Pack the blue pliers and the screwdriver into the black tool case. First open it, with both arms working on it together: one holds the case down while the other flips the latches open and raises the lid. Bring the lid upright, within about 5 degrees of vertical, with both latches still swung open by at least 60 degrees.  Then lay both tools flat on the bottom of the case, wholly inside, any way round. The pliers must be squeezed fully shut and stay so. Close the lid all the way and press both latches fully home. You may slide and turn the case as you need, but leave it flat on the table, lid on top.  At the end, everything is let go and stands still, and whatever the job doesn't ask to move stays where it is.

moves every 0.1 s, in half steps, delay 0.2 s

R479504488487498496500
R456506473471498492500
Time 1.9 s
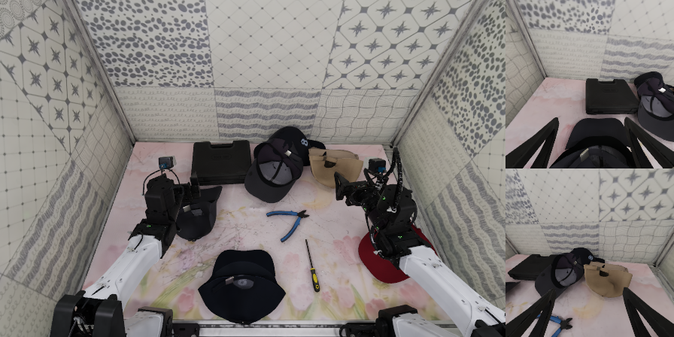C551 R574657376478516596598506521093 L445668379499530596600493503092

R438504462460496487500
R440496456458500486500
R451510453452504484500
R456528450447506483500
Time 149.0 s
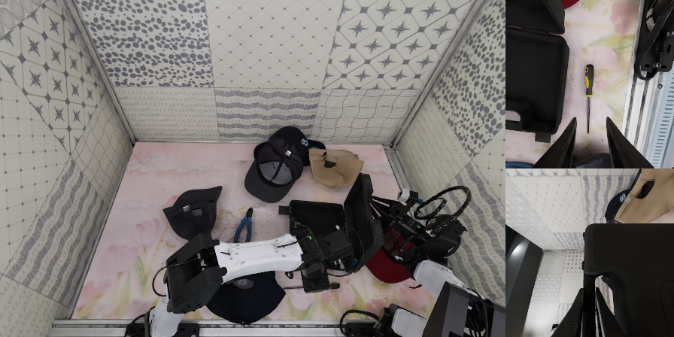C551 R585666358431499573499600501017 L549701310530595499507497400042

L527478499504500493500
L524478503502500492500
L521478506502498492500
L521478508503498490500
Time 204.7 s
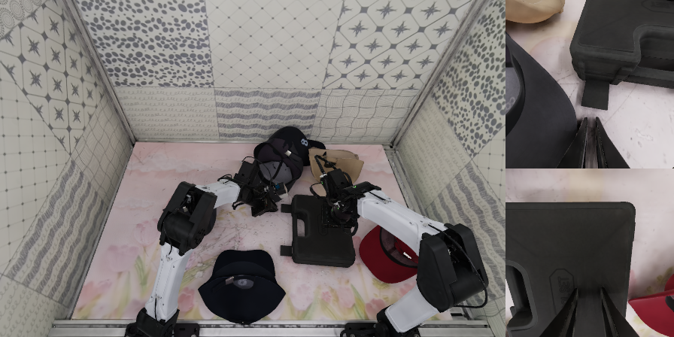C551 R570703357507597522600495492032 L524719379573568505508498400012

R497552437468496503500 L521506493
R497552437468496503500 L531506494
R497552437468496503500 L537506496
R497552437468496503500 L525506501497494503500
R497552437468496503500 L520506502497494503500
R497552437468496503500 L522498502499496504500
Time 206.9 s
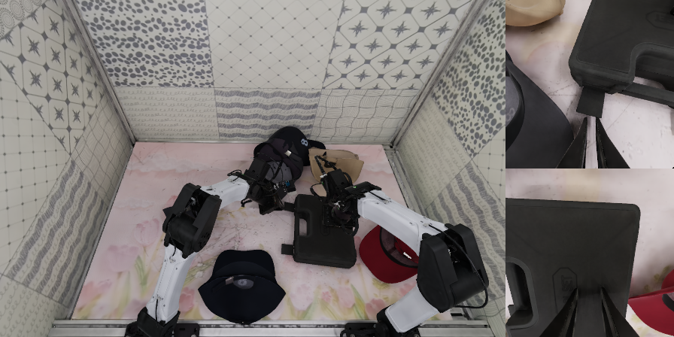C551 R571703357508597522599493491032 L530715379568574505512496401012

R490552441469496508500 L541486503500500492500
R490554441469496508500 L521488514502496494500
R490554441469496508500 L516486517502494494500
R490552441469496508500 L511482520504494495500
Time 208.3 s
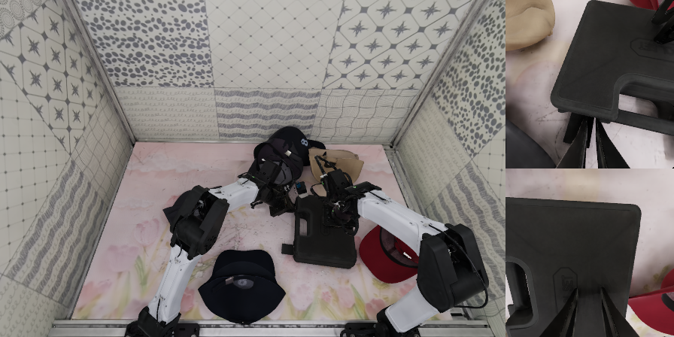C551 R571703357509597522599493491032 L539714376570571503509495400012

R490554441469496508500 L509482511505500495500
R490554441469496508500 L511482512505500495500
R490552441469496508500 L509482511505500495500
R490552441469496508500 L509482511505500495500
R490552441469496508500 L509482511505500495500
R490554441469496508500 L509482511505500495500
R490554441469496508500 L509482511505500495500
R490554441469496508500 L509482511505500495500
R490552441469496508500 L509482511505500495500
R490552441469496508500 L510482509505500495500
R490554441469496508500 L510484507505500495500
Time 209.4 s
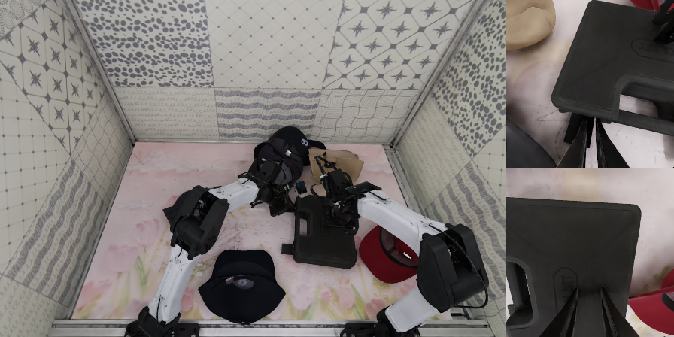C551 R571703357509597522599493491032 L539714377570571503509495401012

R490554441469496508500 L509486507505500495500
R490554441469496508500 L509486507505500495500
R485554442469496508500 L490478505505500497494
R482554441469496508500 L469470506504500499494
R482554441469496508500 L448472506
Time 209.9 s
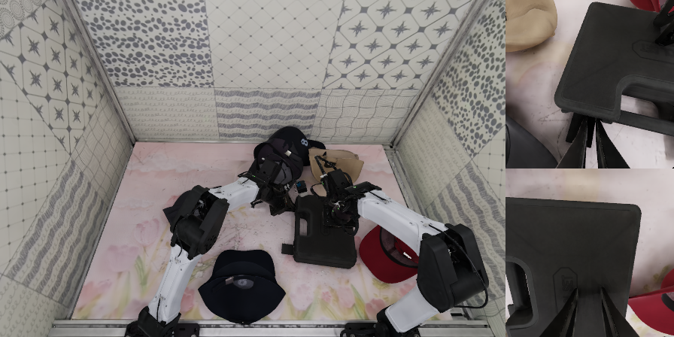C551 R571703357509597522599493491032 L539713377571571503509496401010

R482554441469496508500 L432476504
R482552441469496508500 L418482504
R482552441469496508500 L415490499
R482552441469496508500 L438506491
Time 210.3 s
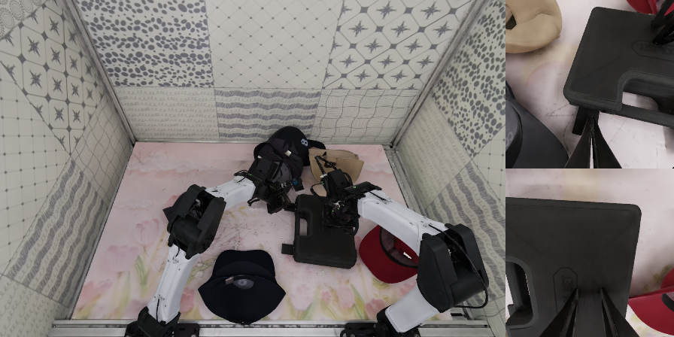C551 R571703357509597522599493491032 L535712379572569505509497400002

R482552441469496508500 L461516483
R482552441469496508500 L481522480
R482554441469496508500 L486526484
R482554441469496508500 L486522484
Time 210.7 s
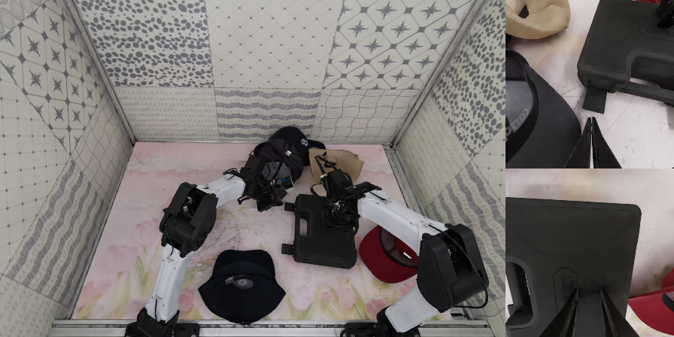C551 R571703357509597522599493491032 L528713381572569506510498401002

R482552441469496508500 L486530484
R482552441469496508500 L485540481494500507500
R482554441469496508500 L485544481494500507500
R482554441469496508500 L483550481491500508500
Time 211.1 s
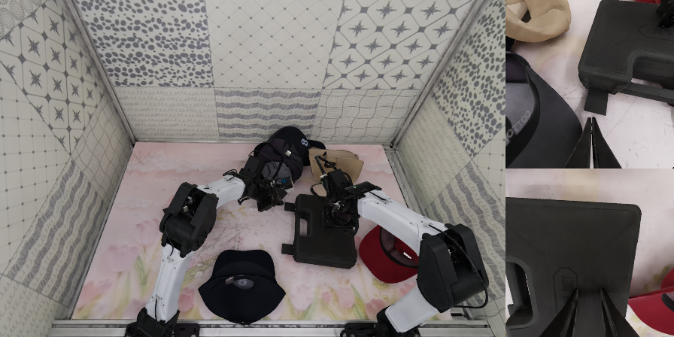C551 R571703357509597522599493491032 L528713382573568507510500400002

R482552441469496508500 L483554481491500508500
R482554441469496508500 L483554479491500508500
R482552441469496508500 L481550478491500508500
R482552441469496508500 L481542478491500508500
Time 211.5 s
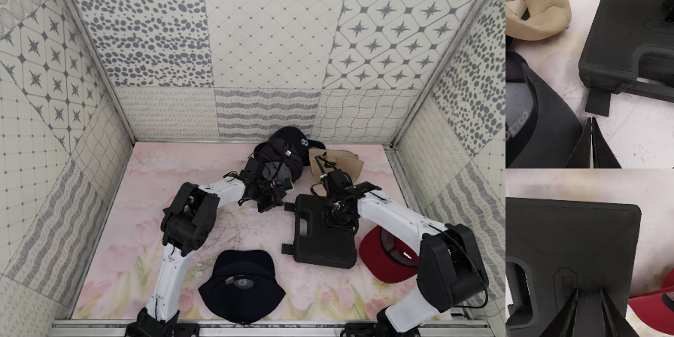C551 R571703357509597522599493491032 L529715382573568508510501400002

R482552441469496508500 L483536479491500508500
R482552441469496508500 L481534478491500508500
R482554441469496508500 L482534476489500509500
R482552441469496508500 L482534476489500509500
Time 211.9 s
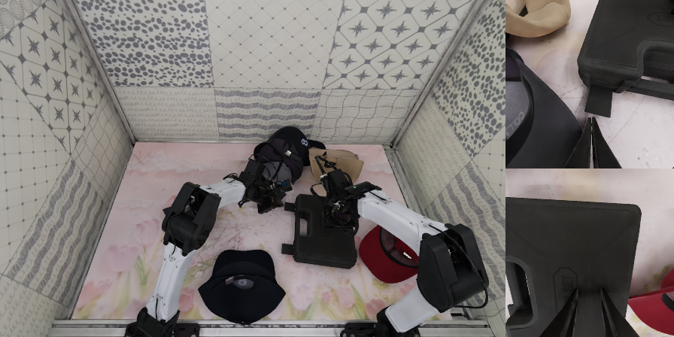C551 R571703357509597522599493491032 L529717382573567508510502400002

R482552441469496508500 L482534476489500509500
R482554441469496508500 L482534476489500509500
R482552441469496508500 L482534476489500509500
R482554441469496508500 L480534476489500509500
R482554441469496508500 L482532476489500509500
R482552441469496508500 L485526481491500508500
R482552441469496508500 L487518488495500505500
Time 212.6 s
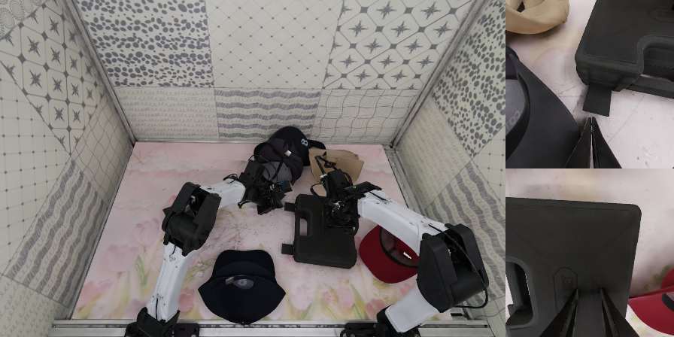C551 R571703357509597522599493491032 L529718382573568508510501400002

R482554441469496508500 L488514490496500505500
R482554441469496508500 L488514490496500505500
R482552441469496508500 L488514490496500505500
R482552441469496508500 L488514490496500505500
R482552441469496508500 L488514490496500505500
R482554441469496508500 L488514490496500505500
R482552441469496508500 L489514488496500505500
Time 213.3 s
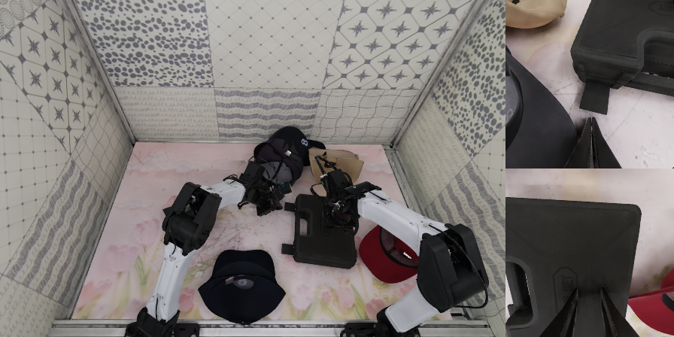C551 R571703357509597522599493491032 L528719381572569506510499400002

R482552441469496508500 L495514490495500505500
R482552441469496508500 L498514491494498507500
R482554441469496508500 L505514491494498507500
R482552441469496508500 L509514492494498507500
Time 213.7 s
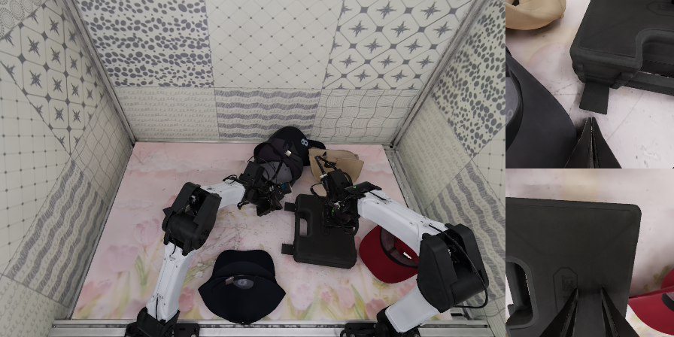C551 R571703357509597522599493491032 L528719381573568506509500400002

R482552441469496508500 L514512494496498507500
R482552441469496508500 L518512495496498507500
R482552441469496508500 L518514497495498505500
R482554441469496508500 L517514499495498505500
R482552441469496508500 L513512499495496505500
R482552441469496508500 L513512499496496505500
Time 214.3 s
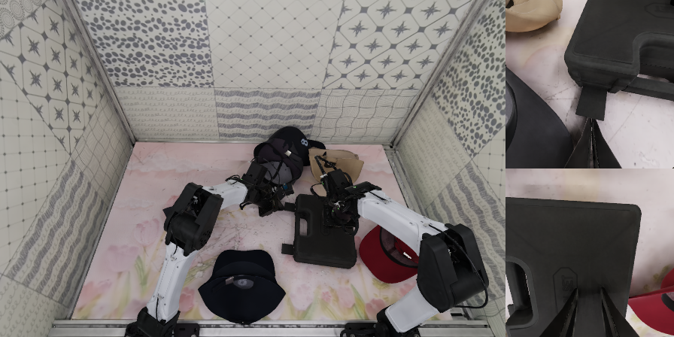C551 R571703357509597522599493491032 L530719380572569505508499400002

R482552441469496508500 L513512499
R482552441469496508500 L513512499
R482554441469496508500 L513512499
R482554441469496508500 L513514499
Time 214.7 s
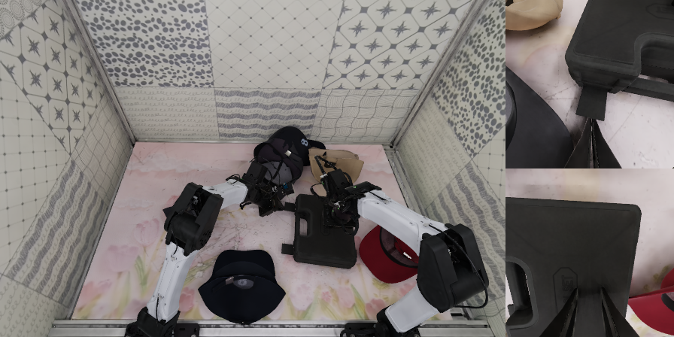C551 R571703357509597522599493491032 L530719380572569505508498400002

R482552441469496508500 L513512499
R482552441469496508500 L513512499
R482554441469496508500 L514510502
R482554441469496508500 L516508502
R482552441469496508500 L518502503
R482552441469496508500 L520496504
R482554441469496508500 L520488504
R482552441469496508500 L520482504
R482554441469496508500 L520474502
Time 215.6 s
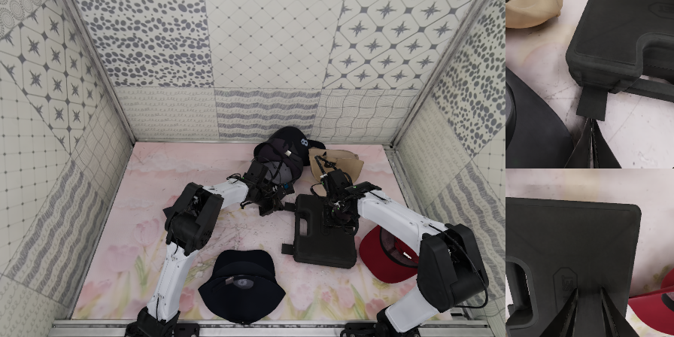C551 R571703357509597522599493491032 L530719380571570505509498400002

R482554441469496508500 L522466502
R482552441469496508500 L522460502
R482552441469496508500 L524452503
R482552441469496508500 L530446504504502493500
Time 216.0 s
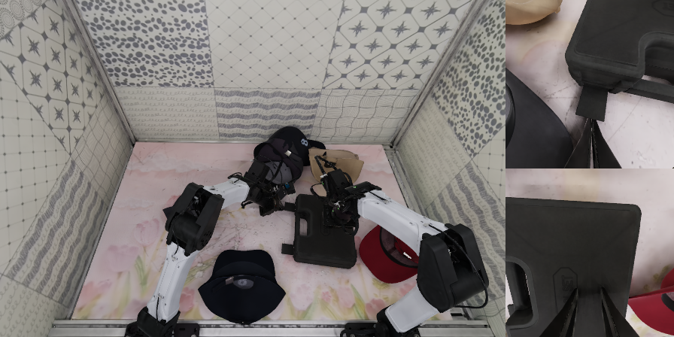C551 R571703357509597522599493491032 L530719380569572505510497401002

R482552441469496508500 L536440504504502493500
R482552441469496508500 L543438504505502491500
R482552441469496508500 L549436504507502490500
R482552441469496508500 L555440503507502490500
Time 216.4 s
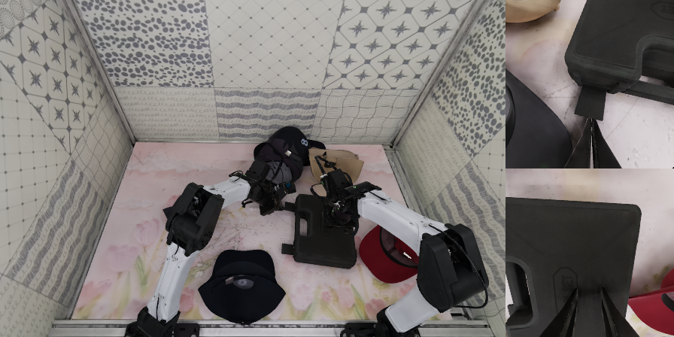C551 R571703357509597522599493491032 L530718379567574503510495401002

R482552441469496508500 L562444501508504488500
R482554441469496508500 L562450501508502488500
R482554441469496508500 L553464503505502491500
R482552441469496508500 L542474506504500493500
